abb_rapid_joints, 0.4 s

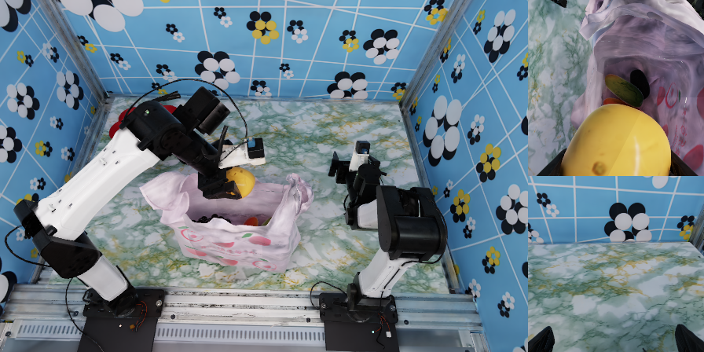R joints -1 99 25 60 0 0, 421 -316 104, 97 -3 -24, -3 -100 0, 92. L joints -45 94 110 -81 20 34, 213 13 294, 3 -50 -86, -99 -11 4, 71. Camera -137 -49 900, 52 0 -86, 2 -100 1
T_ROB_R: MoveAbsJ [-1.3,99.2,24.9,60.4,-0.1,0.1], vmax, fine, tool0;
T_ROB_R: g_MoveTo 92.2;
T_ROB_L: MoveAbsJ [-45.4,94.1,109.9,-81.0,19.8,33.5], vmax, fine, tool0;
T_ROB_L: g_MoveTo 70.9;

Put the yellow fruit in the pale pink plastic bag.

T_ROB_L: MoveAbsJ [-51.1,96.9,100.9,-79.0,15.6,27.5], vmax, fine, tool0;
T_ROB_L: g_MoveTo 65.0;
